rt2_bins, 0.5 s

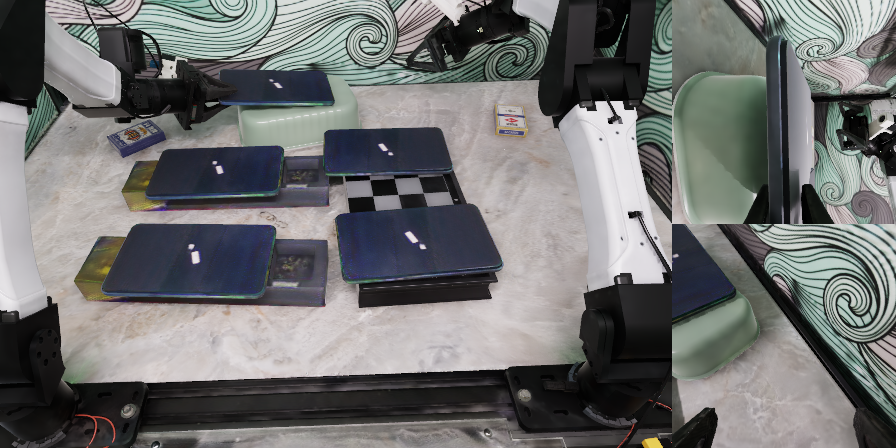R 629 -194 131, 47 71 -52, 85 -51 7, 90. L 544 167 96, 54 -79 -30, 2 -35 94, 20. Camera -218 -13 508, 71 -1 -70, -3 -100 -2

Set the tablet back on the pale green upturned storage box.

0 128 128 128 128 128 128 2 127 127 118 142 131 128 172
